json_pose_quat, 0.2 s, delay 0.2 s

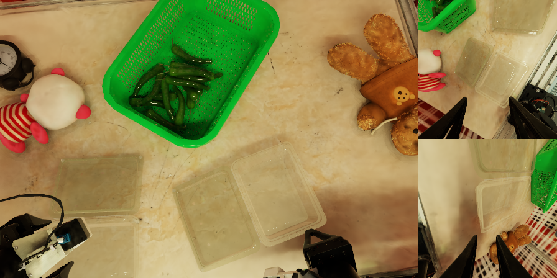R 122 -179 109, 56 2 -83, 81 21 55, 35. L 168 248 185, 29 -25 -92, -90 -40 -18, 72. Camera 152 4 749, 27 -3 -96, -12 -99 0
{"right": {"position": [0.122, -0.179, 0.109], "rotation": [0.218, 0.600, 0.746, 0.192], "gripper": 0.035}, "left": {"position": [0.168, 0.248, 0.185], "rotation": [0.021, 0.813, -0.549, 0.194], "gripper": 0.072}}

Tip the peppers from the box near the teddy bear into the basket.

{"right": {"position": [0.125, -0.179, 0.116], "rotation": [0.225, 0.601, 0.742, 0.195], "gripper": 0.036}, "left": {"rotation": [0.022, 0.813, -0.549, 0.195]}}
